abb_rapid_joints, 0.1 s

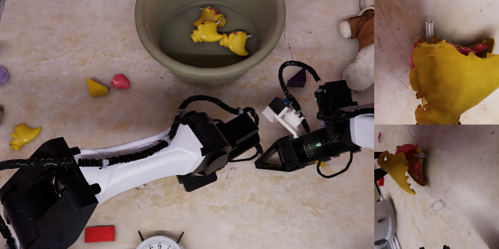R joints 10 103 47 -33 -55 -13, 244 -122 49, -13 81 -58, 33 -51 -79, 16. L joints -57 114 81 -60 -21 8, 242 42 52, 24 24 -94, -87 -37 -32, 21. Camera -7 -1 850, 39 4 -92, 2 -100 -4
T_ROB_R: MoveAbsJ [9.8,103.1,47.3,-32.8,-54.9,-12.7], vmax, fine, tool0;
T_ROB_R: g_MoveTo 16.2;
T_ROB_L: MoveAbsJ [-56.7,114.5,81.1,-59.8,-20.7,8.2], vmax, fine, tool0;
T_ROB_L: g_MoveTo 21.4;

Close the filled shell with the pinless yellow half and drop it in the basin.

T_ROB_R: g_MoveTo 15.9;
T_ROB_L: MoveAbsJ [-55.9,115.9,80.1,-58.3,-20.6,8.1], vmax, fine, tool0;
T_ROB_L: g_MoveTo 10.8;
